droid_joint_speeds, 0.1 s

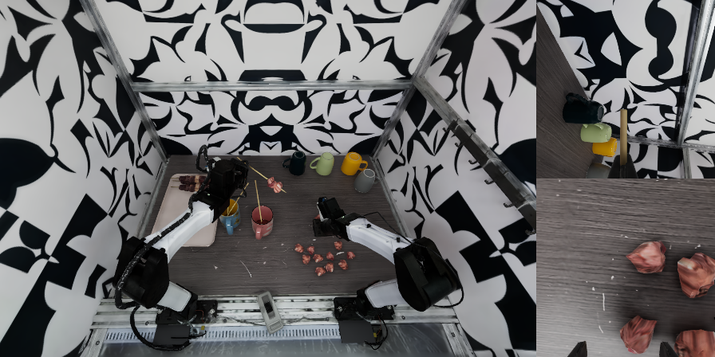R joints 24 82 43 -26 6 15, 291 -195 48, 41 8 -91, 13 -99 -2, 52. L joints -26 86 64 9 -7 -86, 445 107 280, 91 -33 -25, 20 -18 96, 3. Camera -128 41 909, 62 -2 -78, -2 -100 1

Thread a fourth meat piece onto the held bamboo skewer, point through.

[0.02, 0.00, 0.00, 0.00, 0.01, 0.01, 0.44, 0.00, 0.00, 0.00, 0.00, 0.00, 0.00, 1.00]
